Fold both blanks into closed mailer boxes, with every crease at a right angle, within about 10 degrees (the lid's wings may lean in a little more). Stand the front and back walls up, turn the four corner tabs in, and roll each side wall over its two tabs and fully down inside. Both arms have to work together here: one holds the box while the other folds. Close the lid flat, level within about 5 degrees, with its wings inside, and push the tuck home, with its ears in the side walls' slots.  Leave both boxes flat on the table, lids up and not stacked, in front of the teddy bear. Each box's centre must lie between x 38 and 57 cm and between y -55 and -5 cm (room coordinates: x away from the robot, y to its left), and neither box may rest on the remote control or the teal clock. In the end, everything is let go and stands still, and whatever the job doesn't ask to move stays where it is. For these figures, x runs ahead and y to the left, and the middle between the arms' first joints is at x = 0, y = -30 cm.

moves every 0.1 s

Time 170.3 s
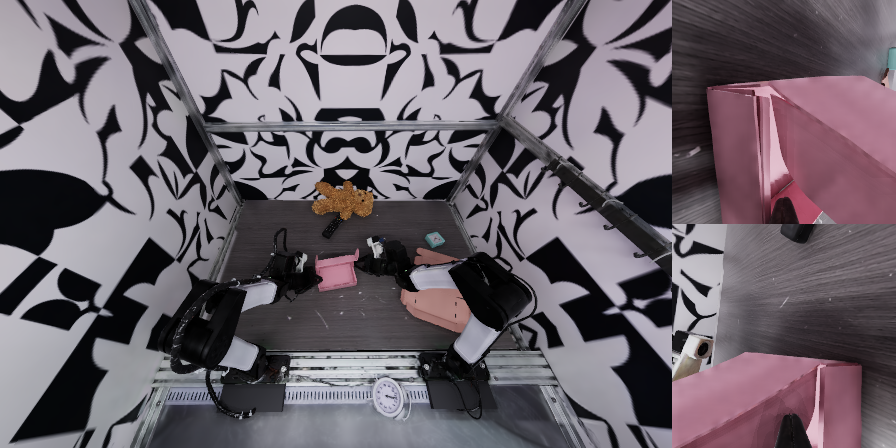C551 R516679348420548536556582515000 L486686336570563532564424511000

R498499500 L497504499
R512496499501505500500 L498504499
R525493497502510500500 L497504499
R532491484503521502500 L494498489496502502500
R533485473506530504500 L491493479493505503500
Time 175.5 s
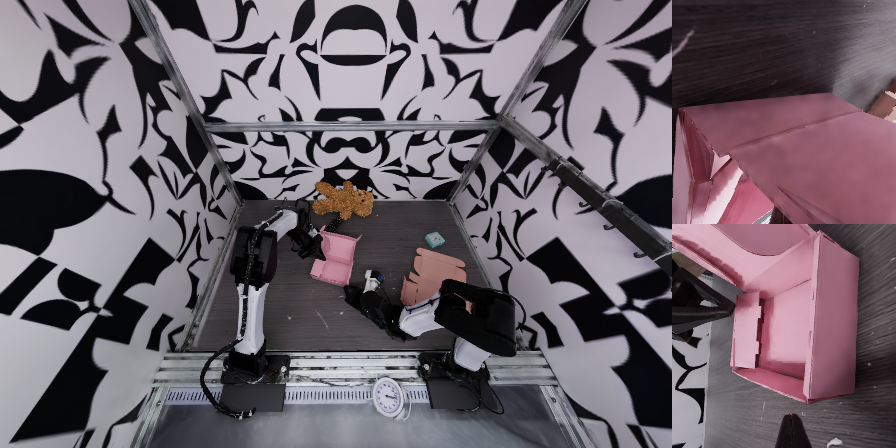C551 R508683326445546570557582491000 L488680354563572471577437513000

R510491491489509488500 L471480502516515495500
R504502493484515483500 L469484504526524492500
R494507494480518481500 L468487505531526491500
R493507493479519481500 L467489506533526491500
R479502510479519485500 L460498501523513495500
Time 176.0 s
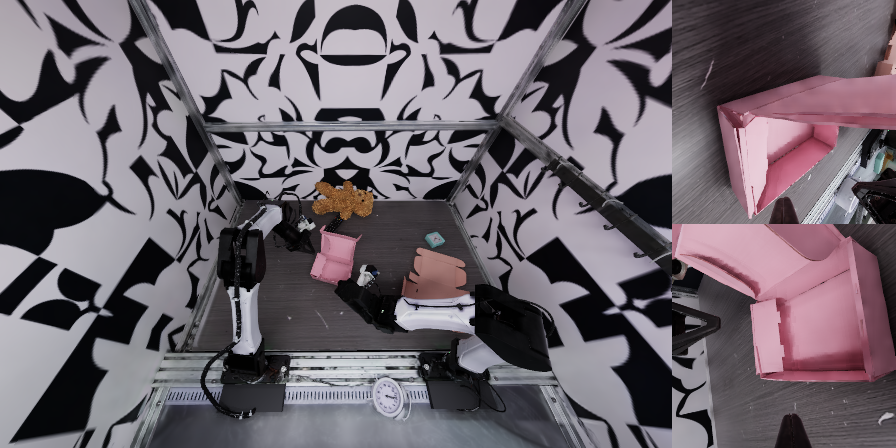C551 R502673326457557570559576474000 L478674358566572478569430480000

R464501526480519488500 L454506495514500497500
R475505521485514490500 L465509495507496498500
R497511508490509491500 L480506500505498499500
R518520494492505489500 L496503505505501499500
R516519492494503490500 L502502502503503499500
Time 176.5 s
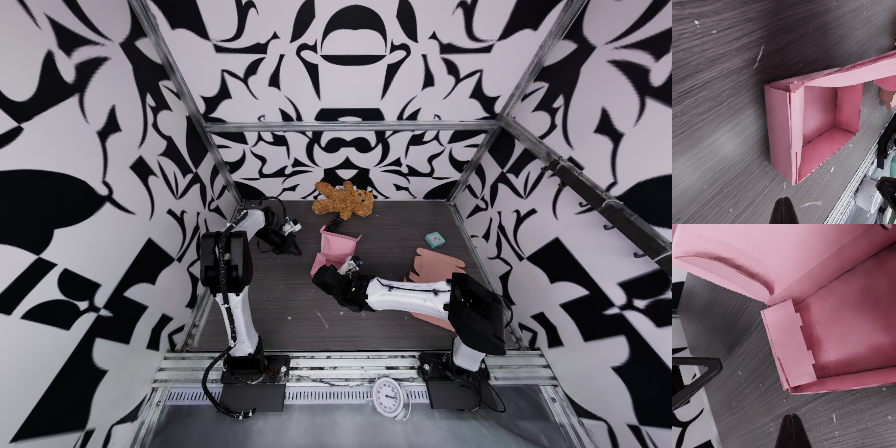C551 R491670334470569566557568455000 L465675357568572488568431475000

R511514495496502493500 L503502500
R508511496497502494500 L503502499
R506509497498501495500 L502502499
R503506498499501496500 L502502499
R500502500
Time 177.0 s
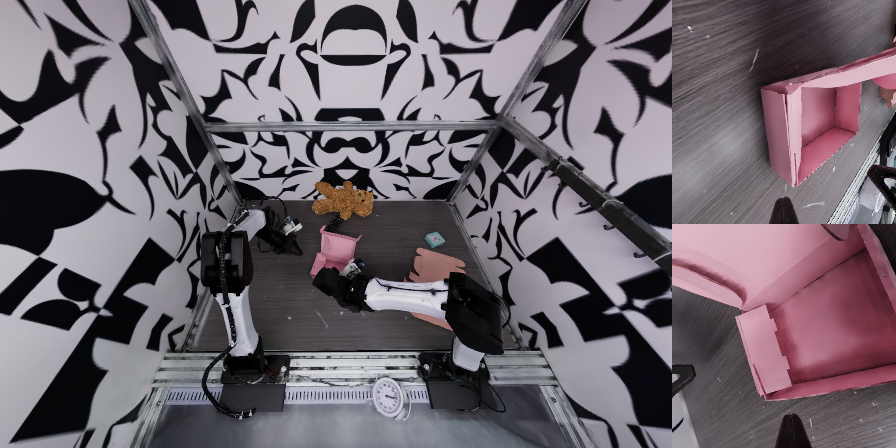C551 R494674332476573564560563451000 L466674357569572488567431472000

R498498501 L500502500
R498496502 L500502500
R498497501
R498498500
R498498500 L500502500
R499498500
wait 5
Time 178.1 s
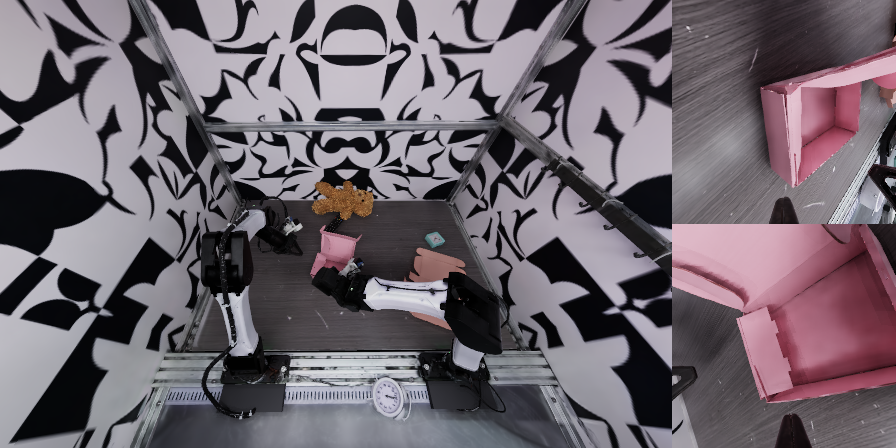C551 R494674333476573565560563451000 L466675357569572488567431472000

hold
hold
hold
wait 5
R497500499502479492500 L502503502500497496500
R495501498504459483500 L504506504501494492500
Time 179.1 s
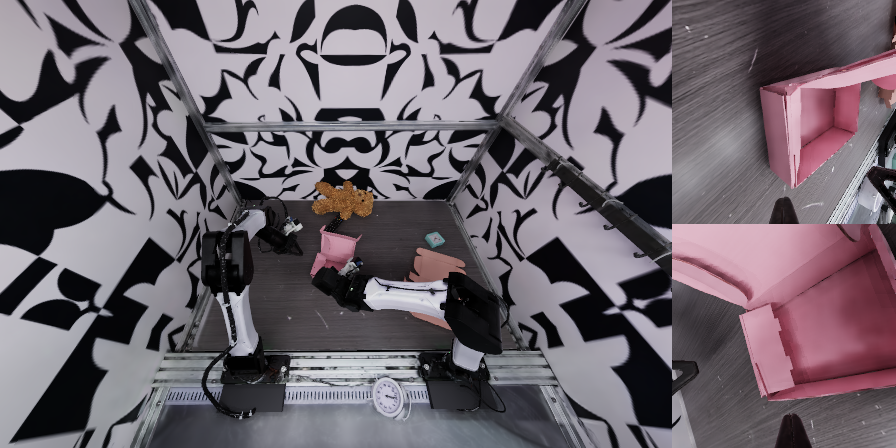C551 R493674333474573563566561457000 L466675357570571488566430472000

R498502497504448478500 L505511502500492490500
R503500499504446478500 L504515499498491489500
R504498498505446479500 L503514498498492489500
R503498495505445479500 L501513499499492489500
R500504498506442478500 L501514499499494490500
